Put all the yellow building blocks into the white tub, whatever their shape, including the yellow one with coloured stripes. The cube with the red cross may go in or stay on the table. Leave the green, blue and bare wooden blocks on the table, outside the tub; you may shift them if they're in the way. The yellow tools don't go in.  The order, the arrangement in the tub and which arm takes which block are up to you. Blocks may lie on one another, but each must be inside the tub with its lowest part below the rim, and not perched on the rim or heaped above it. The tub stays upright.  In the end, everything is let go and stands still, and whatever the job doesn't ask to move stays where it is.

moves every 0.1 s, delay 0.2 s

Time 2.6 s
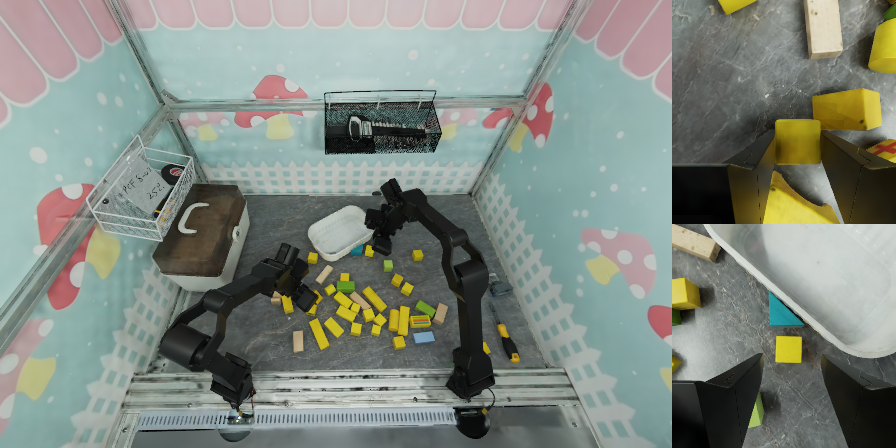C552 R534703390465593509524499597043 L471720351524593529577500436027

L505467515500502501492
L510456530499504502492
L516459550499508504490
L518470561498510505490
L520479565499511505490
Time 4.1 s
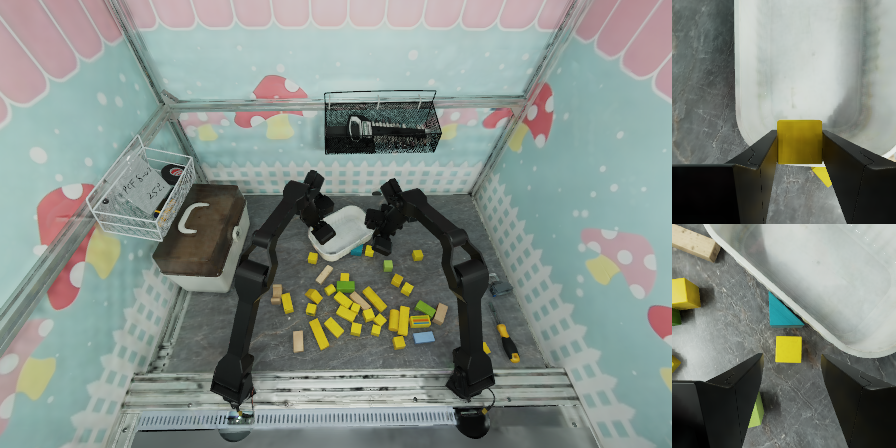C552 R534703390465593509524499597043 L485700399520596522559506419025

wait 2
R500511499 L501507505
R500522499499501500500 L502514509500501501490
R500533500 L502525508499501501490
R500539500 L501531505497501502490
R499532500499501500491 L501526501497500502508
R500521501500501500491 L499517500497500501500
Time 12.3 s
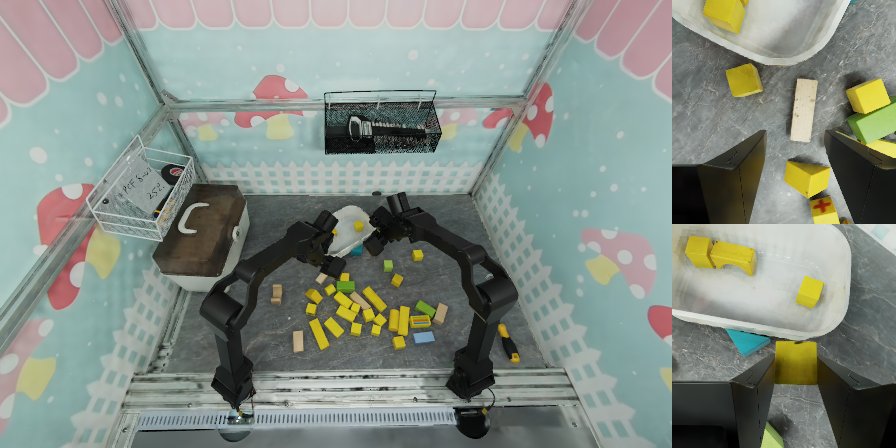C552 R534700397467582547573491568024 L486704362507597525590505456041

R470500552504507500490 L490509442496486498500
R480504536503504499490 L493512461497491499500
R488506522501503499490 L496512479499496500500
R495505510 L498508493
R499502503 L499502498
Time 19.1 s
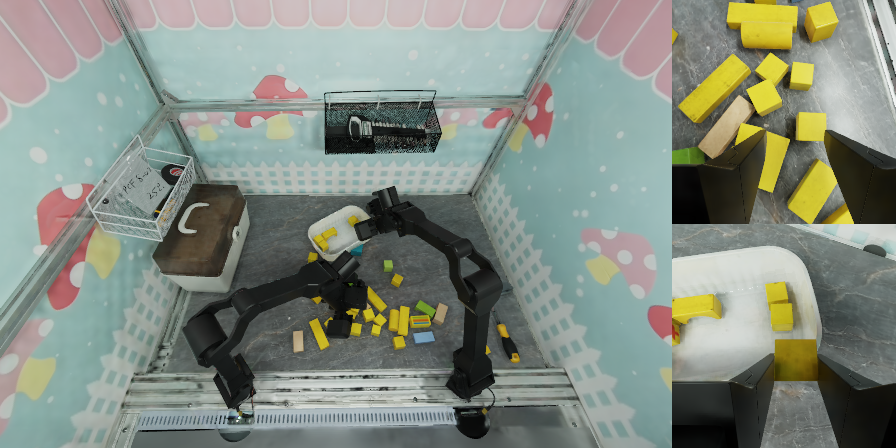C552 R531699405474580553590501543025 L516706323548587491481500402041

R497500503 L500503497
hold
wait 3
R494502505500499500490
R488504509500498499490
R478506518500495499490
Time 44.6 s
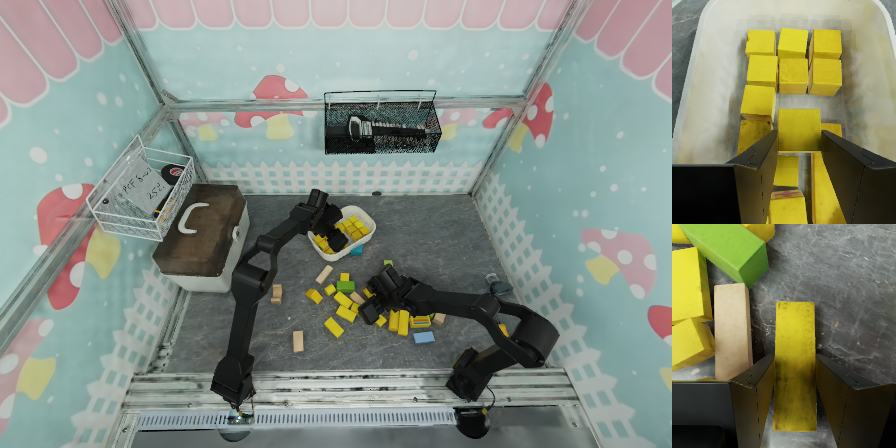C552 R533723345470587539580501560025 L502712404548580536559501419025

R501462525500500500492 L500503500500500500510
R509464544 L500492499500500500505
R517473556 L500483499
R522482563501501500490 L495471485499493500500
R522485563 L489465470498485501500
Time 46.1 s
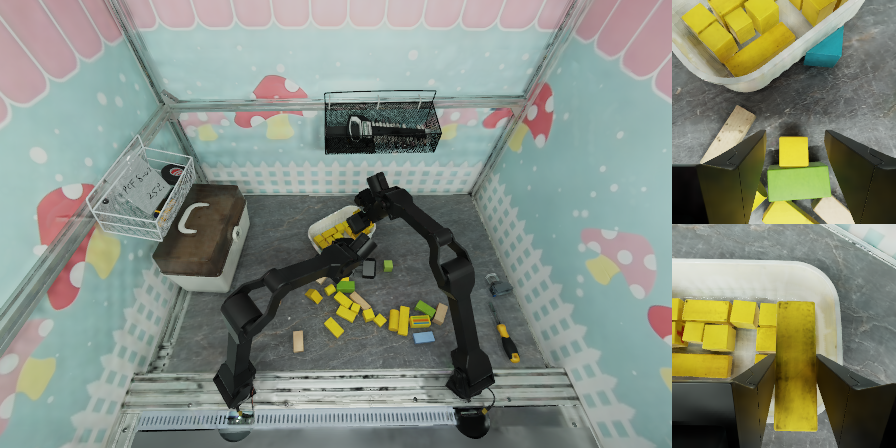C552 R525701412470586542581500558024 L509707365504586551600500492042

hold
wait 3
R498502508
R497503515501500501490
R497518514499500500490 L499508501
R497532509497500499490 L499515501
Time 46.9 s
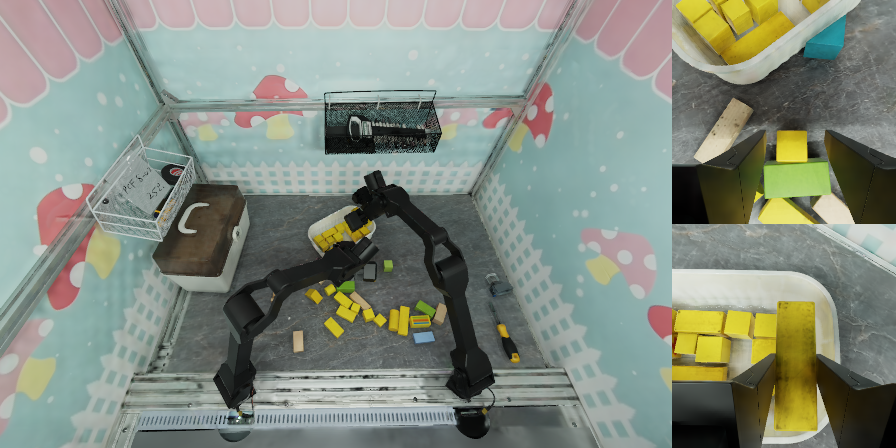C552 R523702416470586542582500558024 L509709364503586551600500493042

R499531504497500499509 L499522501
R499521501 L500525500
R500508501500500500514 L500521500499500500493
R500503500500500500510 L500515500499500500493
R499493499500500500505 L500507500500500500479
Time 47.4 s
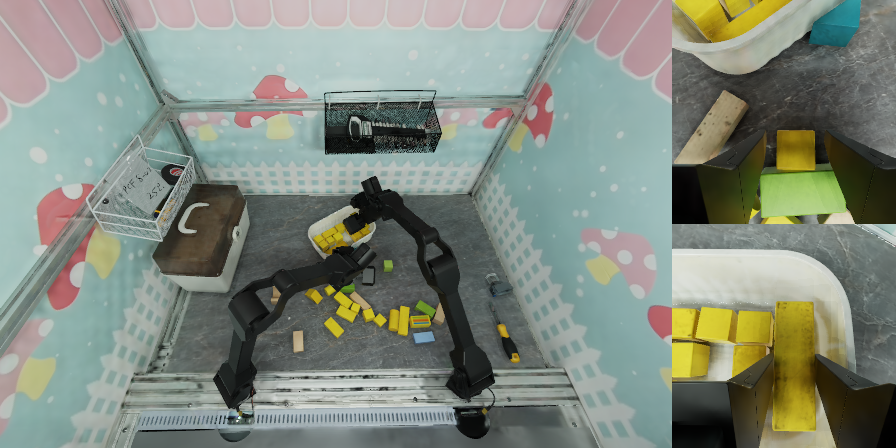C552 R523713419471587540582501557029 L509717364503586551600500493040

R500485499 L500503500500500500484
R507477486500493499500 L500492500500500500490
R514472472500486498500 L500483500500500500492
R526480462500474497500 L500463506501504500492
R534491457499467496500 L500448512501507500492
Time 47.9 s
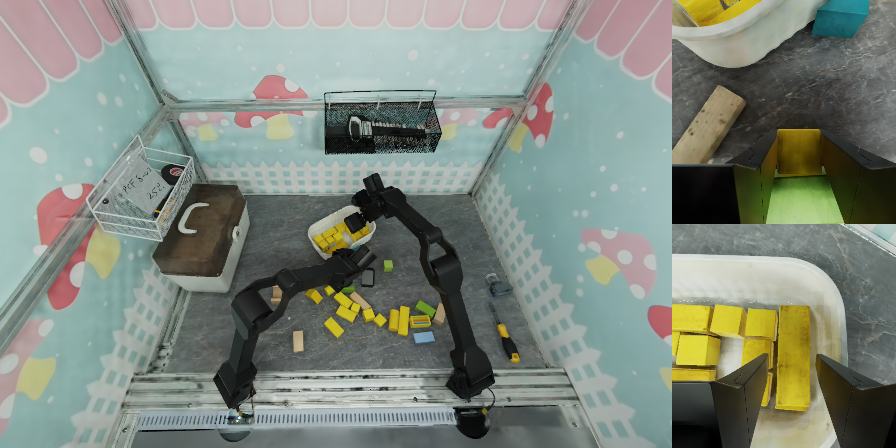C552 R525707416470587538578500562035 L509718364503587550600500493025

R538500458499463494500 L502453534503519501490
R537502461499462494500 L504465553505530501490
R534502461499460494500 L504480562505537502490
R532504461498459495500 L505488562505538501490
R527504458498460495500 L505497558505535500490
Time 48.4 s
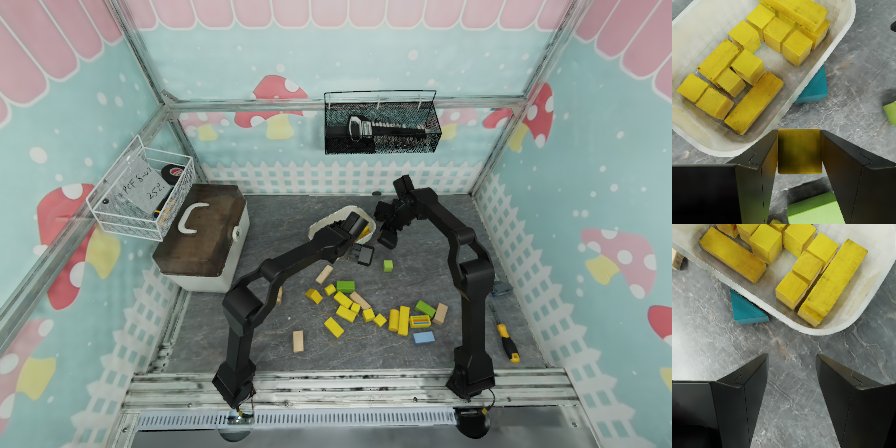C552 R542702396460590515530498595035 L509699381518585550593502464024

R522503456498459496500 L504503556505532500490
R514504453498459497500 L503506540503522500490
R510504451498459498500 L502507525502513501490
R504504450499460499500 L502505510500506500490
R500504449500460500500 L501501503
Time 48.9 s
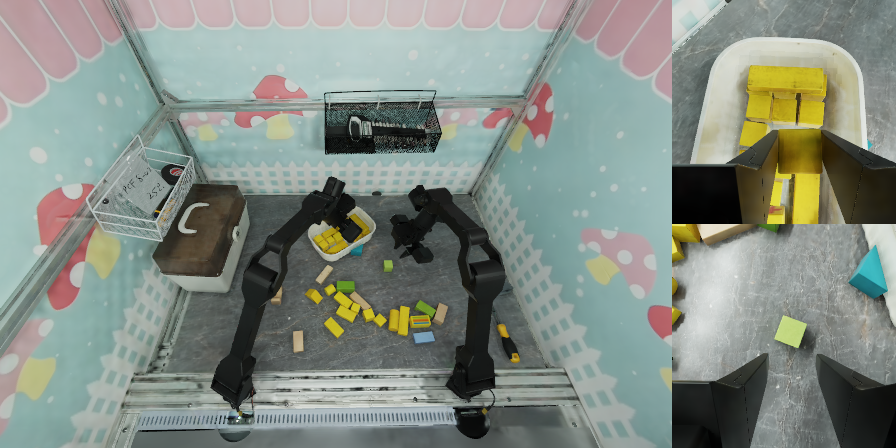C552 R554704374466593484460501591035 L511700406542582539563504423024

R498504446500461500500
R498505444501462500500
R501506445501466499500
R505507447501470499500
R506510463501481500500
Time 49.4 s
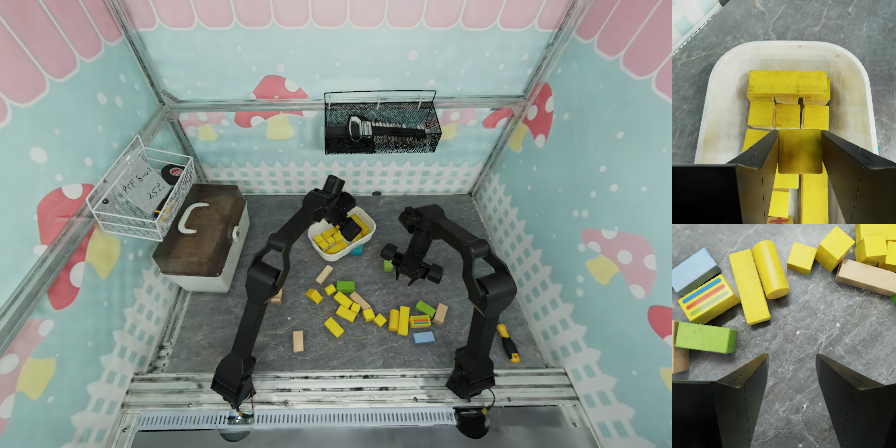C552 R555705347483593466411501546035 L511701408543582537561504421024

R506512479500491500500
R503508492
R501503497
hold
hold
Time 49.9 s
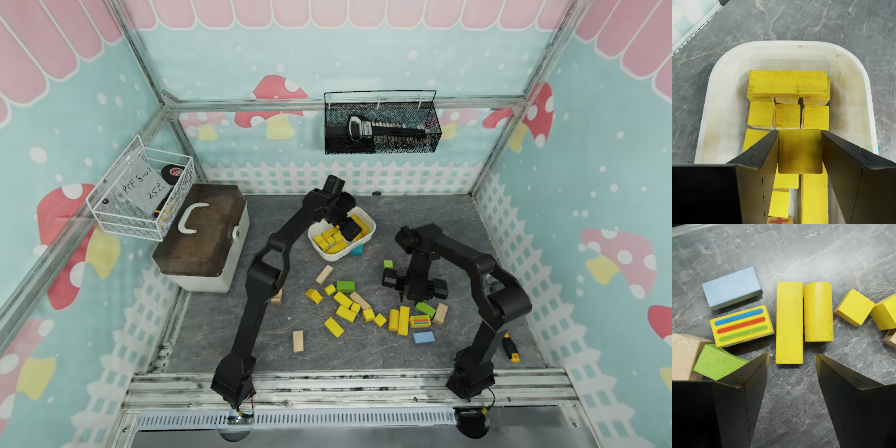C552 R557709334492593464403501525035 L511701408543582537561504421024

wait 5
R500509500 L500509505501501500490
R500519500 L501517509501502500490
R500529500 L502527507500503500490
R500533501 L501533504
R500526500 L501527501500501500509
R500517500 L501518500
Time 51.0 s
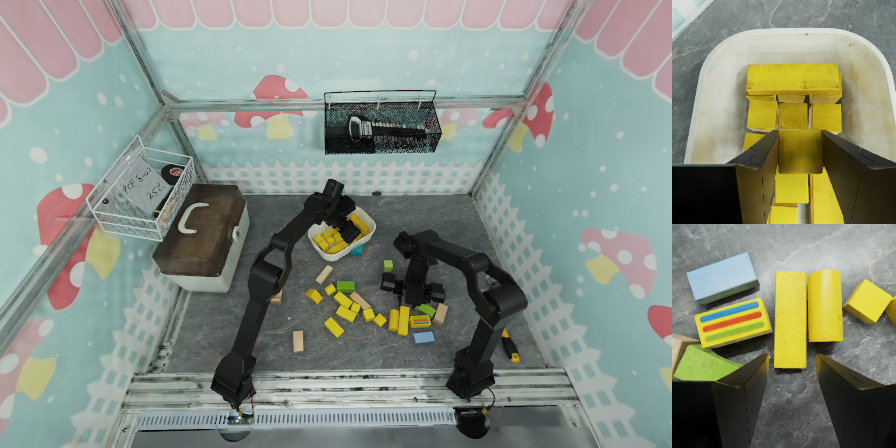C552 R557718334492593464403501524035 L511709410544582536559504419024

R500508500501500500481 L501508500500501500514
R501504499501500500481 L501502500500501500510
R502493499500500500490 L500491499500500500505
R501484500500500500492 L500484499
R499465503500501500492 L498473484499505501500
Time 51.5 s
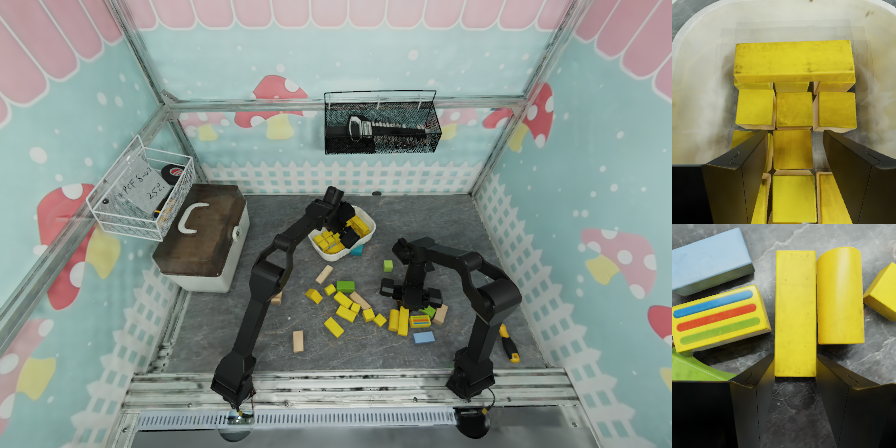C552 R558723334492593465403501524025 L512715410544582536558504419037

R498450505500502500492 L496465468499510502500
R492452522500516500490 L493476448498520505500
R485461539500531500490 L492488435497527507500
R482475549500540501490 L491500431496531510500
R482485547499541501490 L491504433497532510500
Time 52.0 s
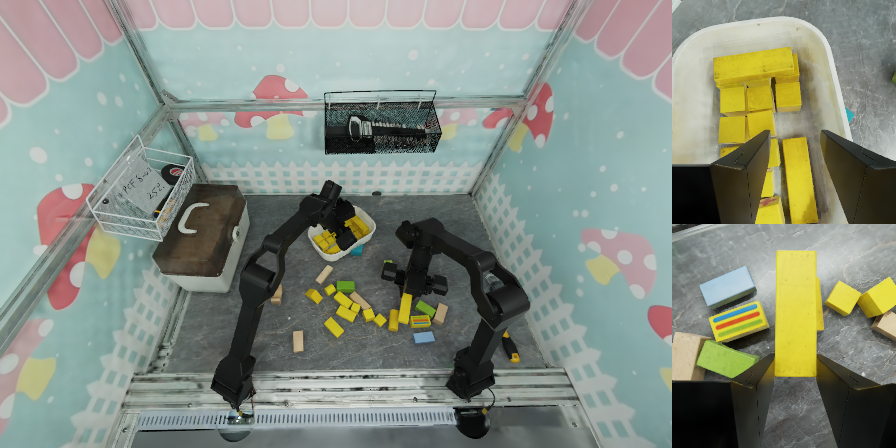C552 R556705340487593466407501537025 L510702396547585525542504409036

R482493546499542501490 L491505435498533510505
R483495546500543501490 L491506436499534510505
R483497546500543501490 L491506436501534510500
R483497545500544501490 L490506436502534510500
R484498545500544501490 L490506434503533510500
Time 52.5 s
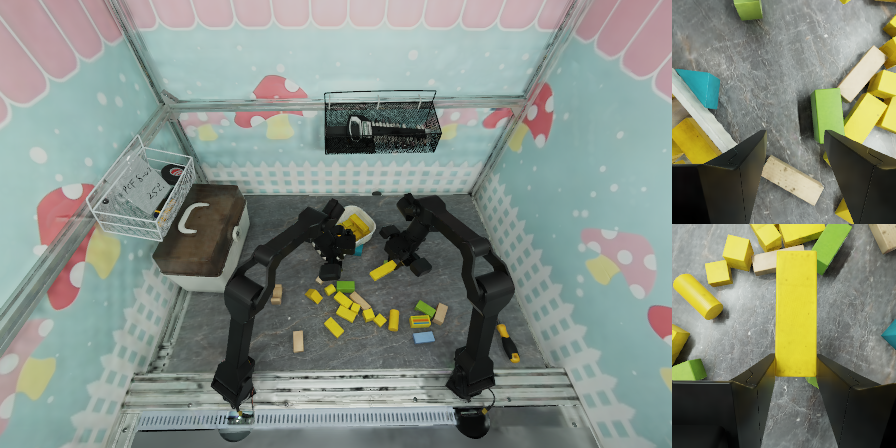C552 R546699363468593483456501590025 L505703362538593496484502401041

R484497545500544501490 L490506433504532509500
R485498546500543501490 L490507436504527507500
R484498547501543502490 L491509438503523506500
R485500546501540502490 L494511457502514503500
R485501544501537502490 L496512476501507501500
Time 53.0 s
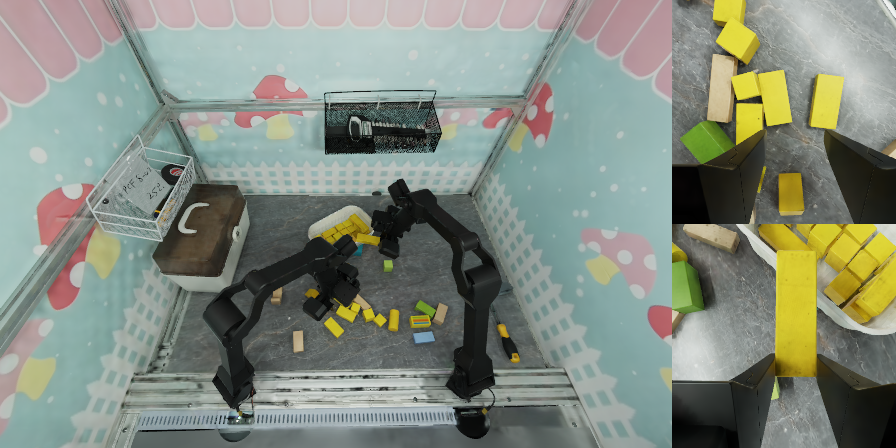C552 R537699386465593511531500595025 L501706330518597485435500424041

R489502533501526502490 L498507492
R492503523501517501490 L500502498
R497503511500507500490
R499500504
hold
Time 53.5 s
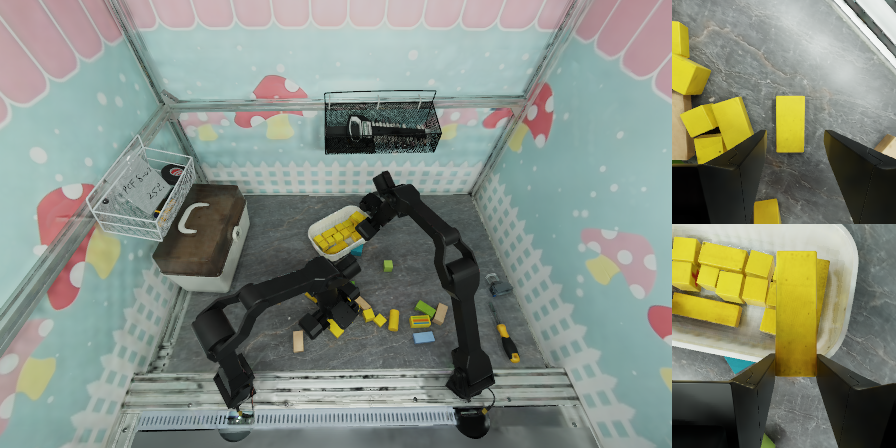C552 R531700403473592528571500570024 L500709321515598485428500430041

hold
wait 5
R497500506501502501490 L500509501
R496500512501504501490 L500519502
R494507518500509501490 L499529501
R493515522499514500490 L500533500
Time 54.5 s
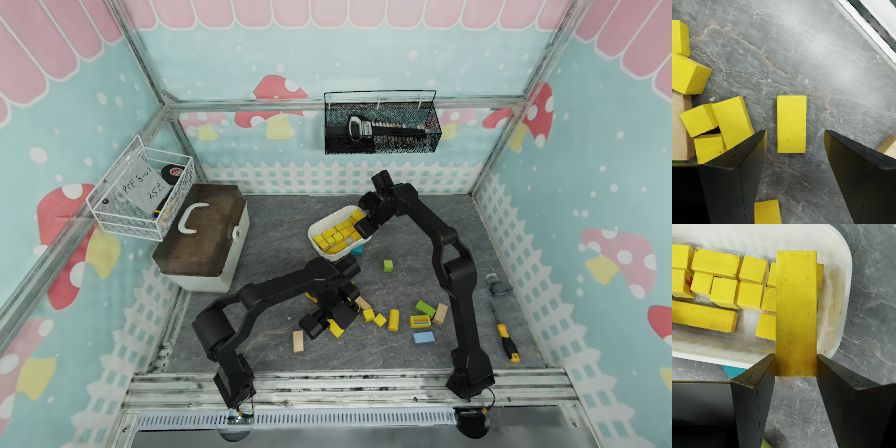C552 R530700405473592529573500568024 L500711321515598485428500430041

R496521514499510500490 L500527499500500501494
R499523505499504500490 L500519499501500500494
R499518501499500499509 L500510500500500500481
R500512501498500499500 L500504500500500500483
R501505500498500499514 L500493500500500500490
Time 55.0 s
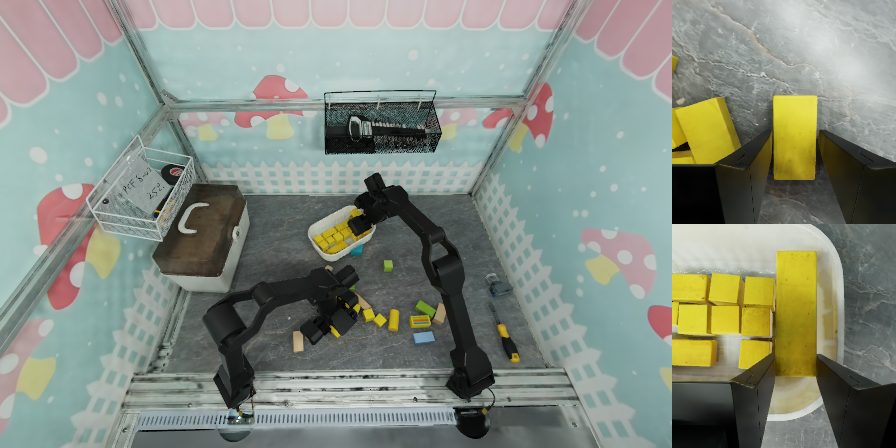C552 R528709412478592531582500558025 L500723321515598486428501430030

R500501500499500500510 L500486499500500500492
R500493500501500500505 L498471513500495500492
R500488499 L495462526500489500492
R501482487502501500500 L483466542500478500490
R502480477 L473476550499470500490
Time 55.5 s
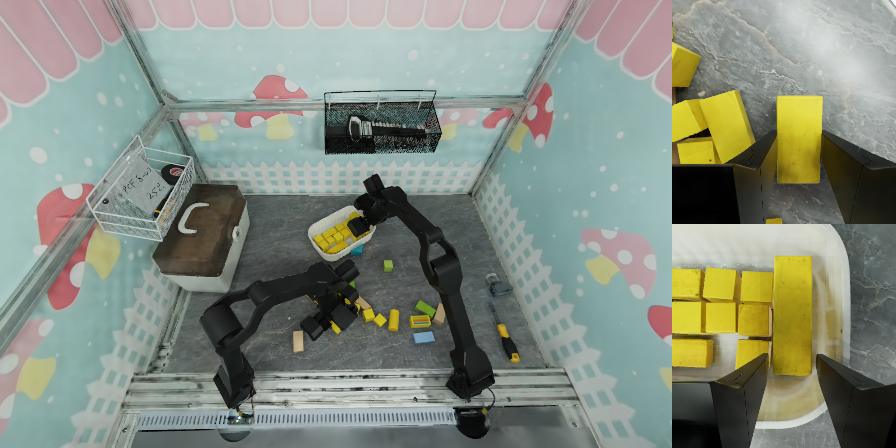C552 R528709412478593530582501558036 L499716325516598486431501427025

R510487460500503500500 L471484554500465500490
R517492448498505500500 L472488552500464500490
R525500441498507500500 L483490554500464499490
R527502439499508500500 L492491556499463499490
R520505436499508500500 L509492555499463499490
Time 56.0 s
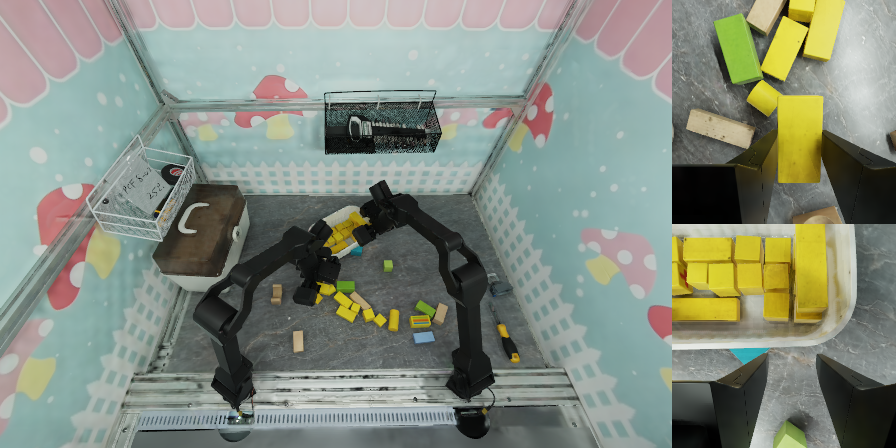C552 R533703394479593531584501554036 L487705349521598497479501402024

R513505434499509500500 L520493554499463499490
R497505434500509500505 L526495551500468499490
R484505436500509500505 L526498548500471499490
R473505438500508500500 L519501535500481499490
R470505440500508500500 L511502523499488500490
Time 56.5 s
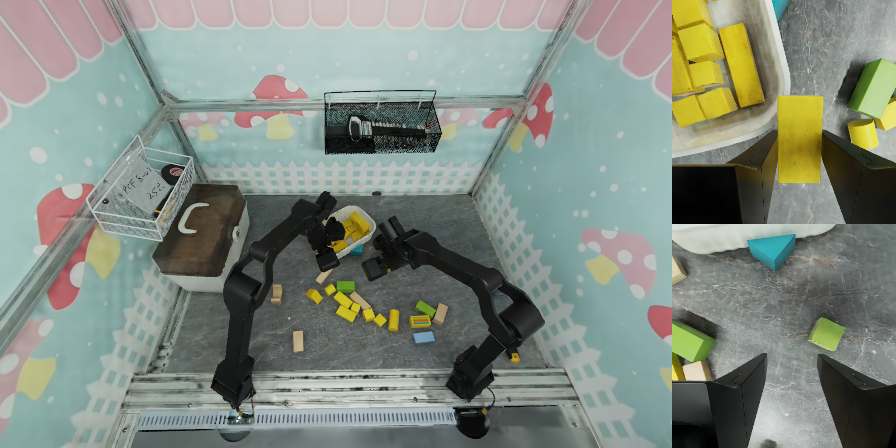C552 R538704362484593533591501541039 L494702377520598510540501408024

R475507443499507500500 L505502510499495500490
R481508446499505500500 L501501503
R490510464
R496511480
R501508492
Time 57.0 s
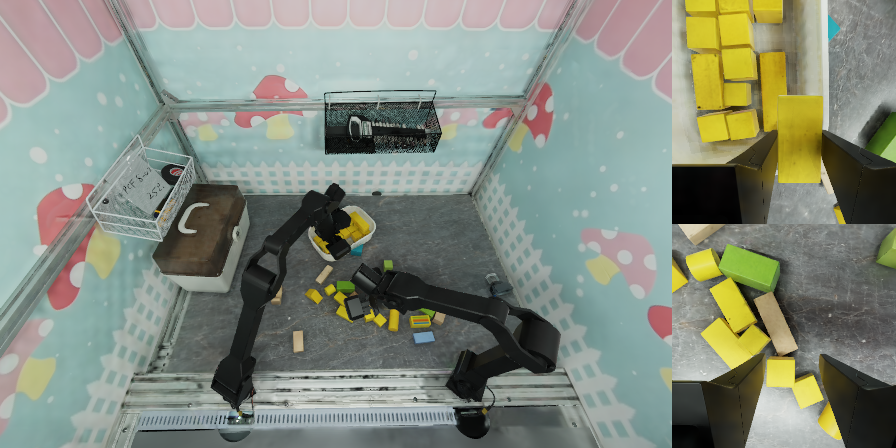C552 R527707334488593534595501531040 L498703385518598512554500416024

R501502497
hold
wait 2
R500508500501501500500 L501502509500499500490
R499514501 L502503516500497500490
R500522500 L502518515500495500490
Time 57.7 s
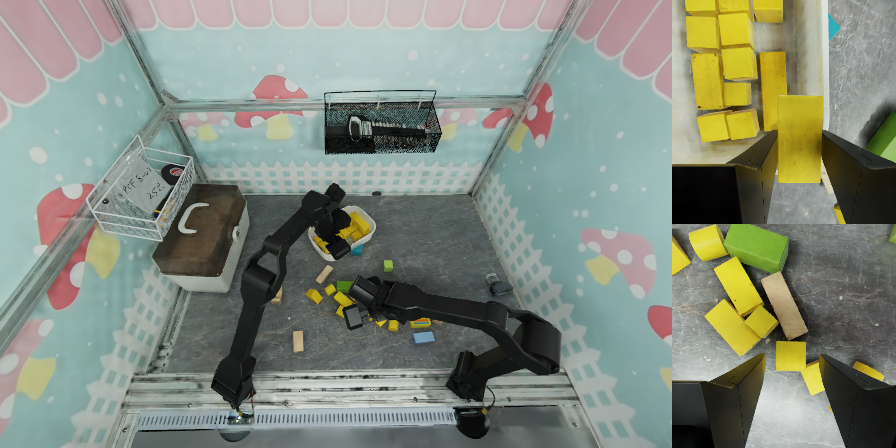C552 R526709330488593534595501531040 L498703385518598512554500416024

R500524500 L502532511500495500490
R501521500500501500494 L501531506500497500509
R500515500499500500494 L500521503
R500507500500500500480 L500508500500500500514
R502504500500500499484 L500502500500500500510
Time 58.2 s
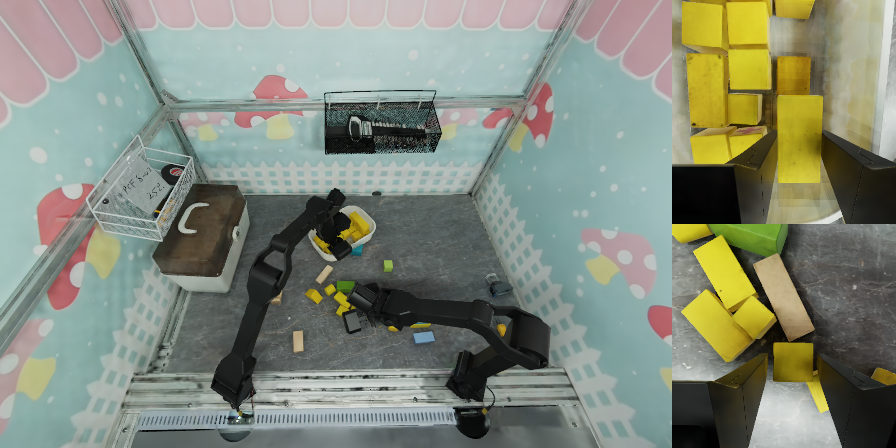C552 R526719330488593535596501529035 L498714390517598513558501419026

R501494500500500500490 L500492500500500500505
R501485500500500500492 L500484500
R500472513500499500492 L496473489501508499500
R501462527500498500492 L492466478502516498500
R509466547500495500490 L487476466502528497500
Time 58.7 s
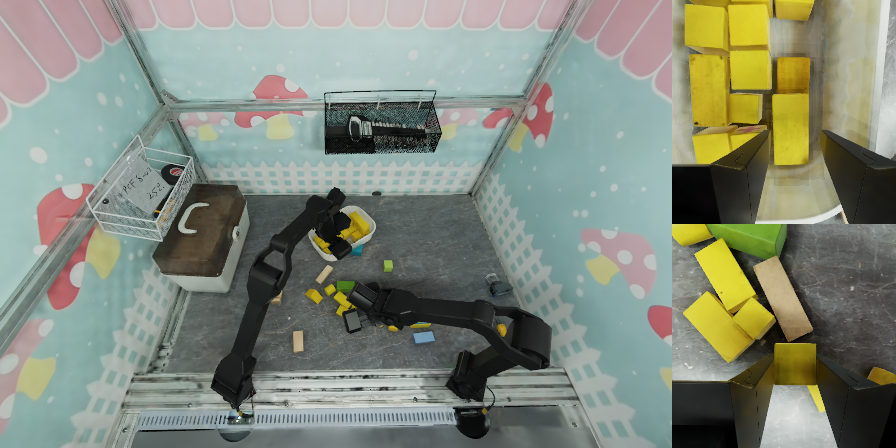C552 R526716331489593535596501529025 L498711390517598513557501418036

R517475558500493499490 L484489458502536497500
R521484565500491499490 L483501456501541496500
R519487566500490500490 L484503458501542495500
R504490567501490500490 L484505458501542495505
R489490566501490500490 L484506457500541495505
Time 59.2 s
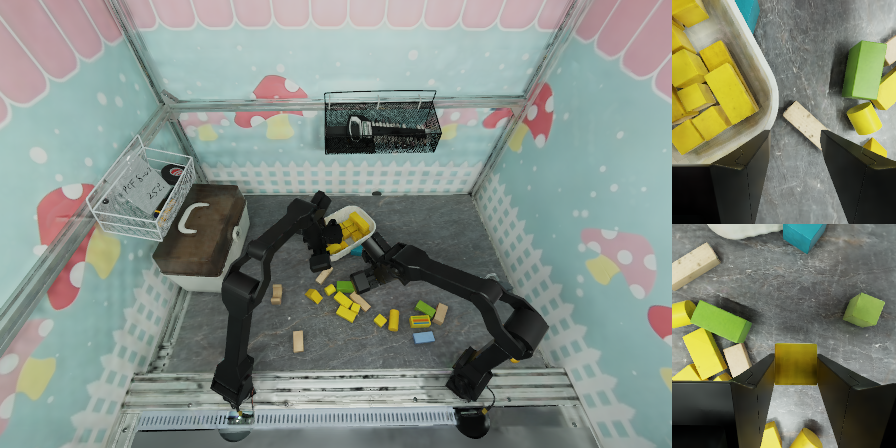C552 R532703357485593534592500539025 L491703372528596501505500400036

R470492560500490500490 L483508456499537496500
R462494556500491500490 L484510456498533497500
R463500547500493500490 L488512469498520498500
R471503542500494500490 L492513482499509499500
R482505530500496499490 L497508493
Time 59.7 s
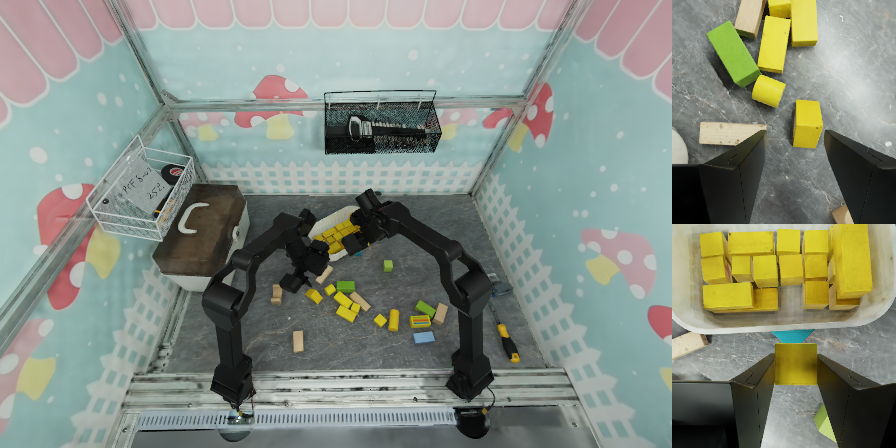C552 R521699388480593531585500553025 L483707351530593480445500417041

R490506520 L500503498
R497505509
R499502502
hold
hold
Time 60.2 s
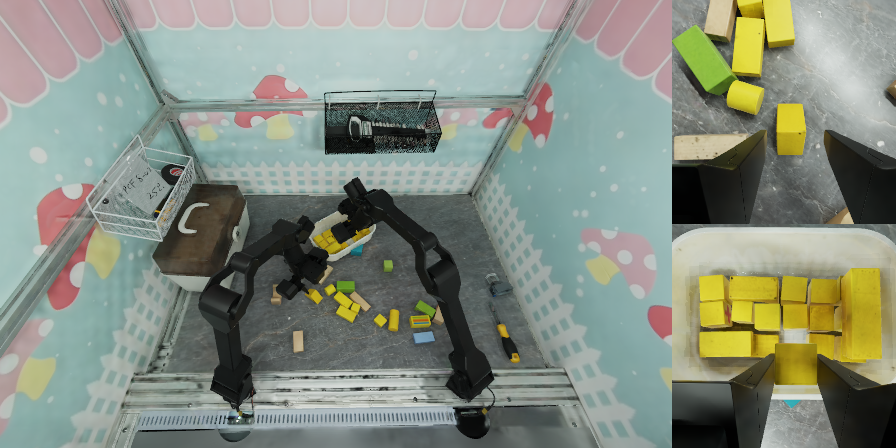C552 R514702399479593530582500557025 L482709347530593478441500419041

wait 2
R499509505
R498517510
R498527508499499500490 L501509501
R498532503 L501518501
R499526501500500501509 L501529500
R500518500 L500533500
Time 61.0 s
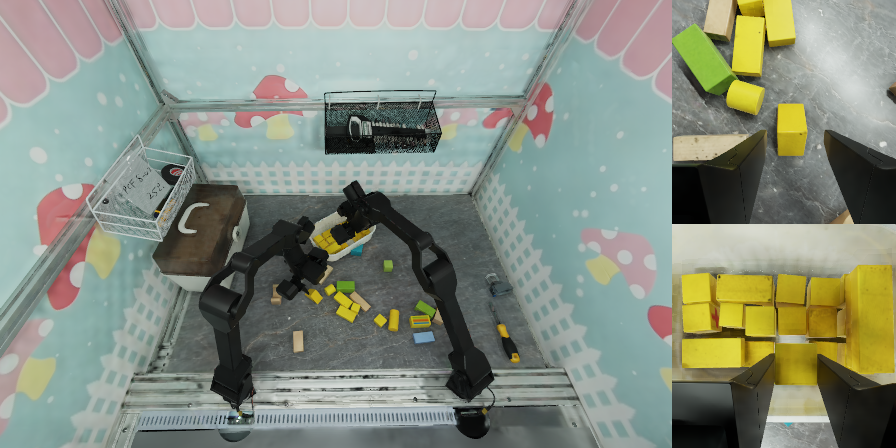C552 R514709402479593530582500557025 L482711348530593478441500419041

R500509500500500500514 L500527500500501500493
R500503501500500500510 L500519500500501500493
R500492501500500500505 L500509500500500500481
R500485500 L500504499500500500483
R503475486 L500494499500500500490
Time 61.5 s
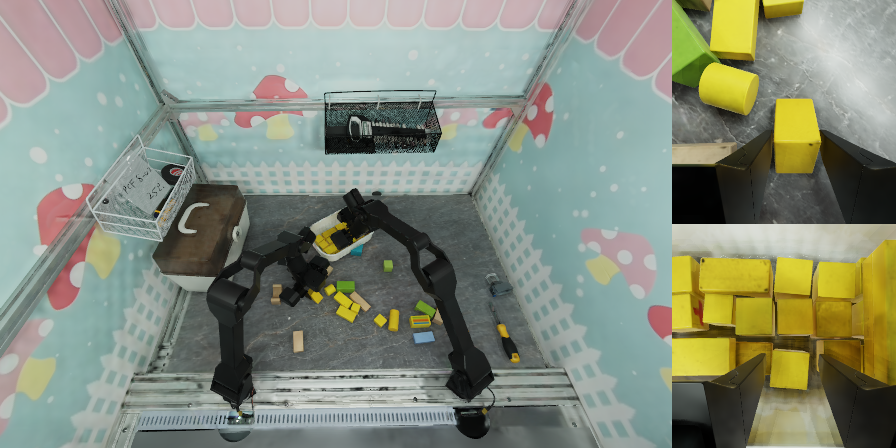C552 R514715402479593530582500558037 L483723348530593478441501419030

R507467473499499499500 L499485500500500500492
R512475453498497498500 L501468509500495500492
R516487440496497498500 L502456517500491500492
R518499433495496497500 L504459535500478499490
R518502433496496497500 L506469549500469499490
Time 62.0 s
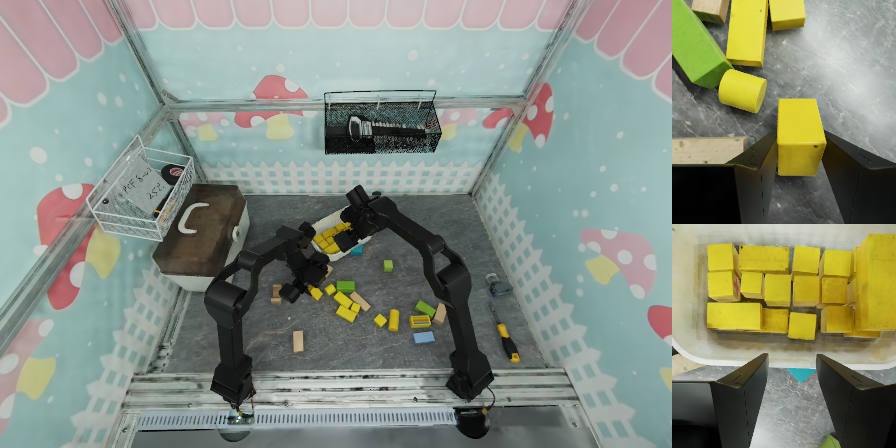C552 R517703389479594527580501560036 L483715350531593480444501417025

R517505432496496497500 L507480556500463499490
R518506432496496496500 L506486554499462499490
R518507433496496496505 L506490554499461499490
R518507434496497497505 L506492554499460499490
R516508438496497498500 L506495553500464499490
